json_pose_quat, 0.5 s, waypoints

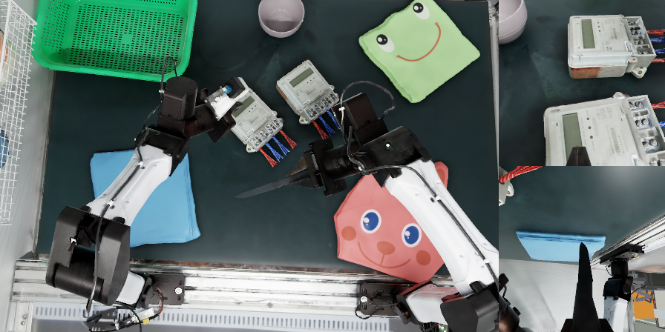R 257 -27 183, -22 69 -69, -94 -33 -2, 18. L 423 100 103, 46 -65 -60, -81 -58 1, 0. Camera 175 59 940, 13 1 -99, 4 -100 0
{"right": {"position": [0.257, -0.027, 0.183], "rotation": [0.235, -0.753, 0.529, 0.313], "gripper": 0.018}, "left": {"position": [0.423, 0.100, 0.103], "rotation": [0.209, 0.796, -0.408, 0.396], "gripper": 0.000}}

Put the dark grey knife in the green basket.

{"right": {"rotation": [0.234, -0.753, 0.529, 0.314], "gripper": 0.000}, "left": {"position": [0.281, 0.087, 0.165], "rotation": [0.327, 0.677, -0.453, 0.479], "gripper": 0.035}}
